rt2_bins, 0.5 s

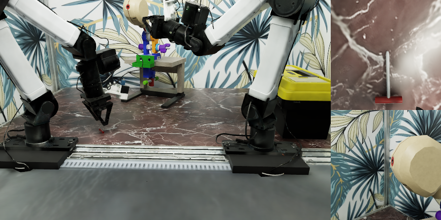R 282 21 351, 61 74 28, 77 -64 1, 31. L 144 169 43, 11 -13 -99, -79 -61 0, 53. Camera -658 -73 354, 95 4 -32, 4 -100 0

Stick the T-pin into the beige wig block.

0 128 128 128 128 128 128 175 124 130 117 132 133 128 114
